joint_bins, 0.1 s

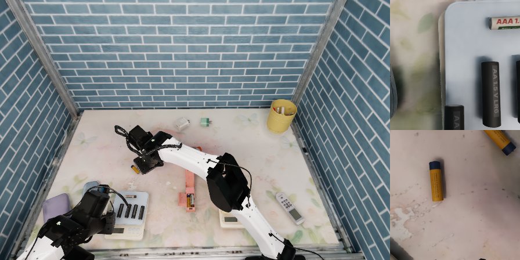R joints 52 138 126 -53 4 13, 354 140 92, 30 29 -91, 64 -77 -4, 30. L joints -27 35 19 -47 -11 -18, 162 259 63, 49 -4 -87, -9 -100 -1, 13. Camera -143 -31 866, 66 -2 -75, -3 -100 1

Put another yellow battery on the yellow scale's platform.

129 132 130 131 128 126 82 129 128 128 129 129 129 0
